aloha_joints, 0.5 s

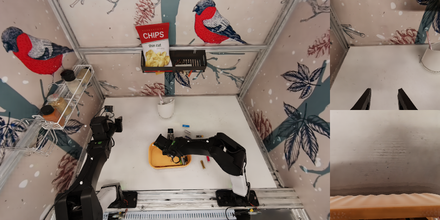R joints 60 117 72 -29 26 54, 276 24 16, 50 1 -87, 2 -100 0, 48. L joints 9 63 37 3 12 4, 366 323 213, 92 -6 -39, -6 -100 1, 37. Camera -109 55 858, 63 0 -77, -1 -100 -1
[0.153, 1.097, 0.641, 0.056, 0.203, 0.061, 0.43, 1.055, 2.034, 1.259, -0.502, 0.449, 0.940, 0.56]

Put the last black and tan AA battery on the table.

[0.153, 1.097, 0.641, 0.056, 0.203, 0.061, 0.43, 1.066, 1.946, 1.358, -0.724, 0.446, 0.951, 0.47]
